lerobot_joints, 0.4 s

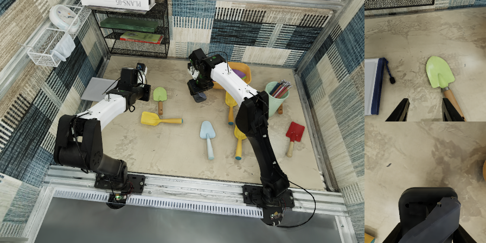R joints 37 142 140 -70 2 4, 449 15 86, 25 16 -96, 53 -85 -1, 57. L joints -6 79 48 -9 2 2, 394 258 137, 74 -11 -66, -15 -99 0, 41. Camera -182 46 845, 51 3 -86, 9 -100 2
{"right_j1.pos": 36.6, "right_j2.pos": 142.0, "right_j3.pos": 139.7, "right_j4.pos": -69.5, "right_j5.pos": 1.6, "right_j6.pos": 4.1, "right_grip.pos": 62, "left_j1.pos": -5.7, "left_j2.pos": 78.7, "left_j3.pos": 48.1, "left_j4.pos": -9.4, "left_j5.pos": 2.0, "left_j6.pos": 2.0, "left_grip.pos": 45}

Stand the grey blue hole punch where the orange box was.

{"right_j1.pos": 37.2, "right_j2.pos": 149.1, "right_j3.pos": 140.8, "right_j4.pos": -67.8, "right_j5.pos": 1.1, "right_j6.pos": 4.3, "right_grip.pos": 18, "left_j1.pos": -5.7, "left_j2.pos": 78.7, "left_j3.pos": 48.1, "left_j4.pos": -9.4, "left_j5.pos": 2.0, "left_j6.pos": 2.0, "left_grip.pos": 46}
